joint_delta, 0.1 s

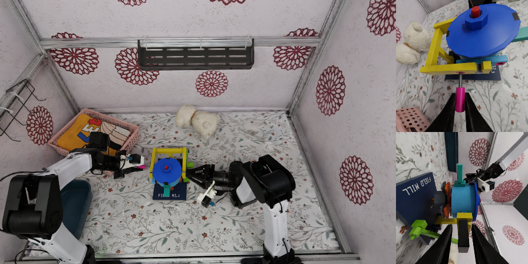R joints 21 119 33 85 -58 -93, 310 -34 118, 19 98 -2, -4 2 100, 33. L joints -2 97 60 -31 45 85, 349 174 116, 24 -72 -65, -95 -2 -32, 14. Camera -136 -55 900, 65 -1 -76, -2 -100 0

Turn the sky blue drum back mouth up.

R500499500499500500501 L487493494515495484497
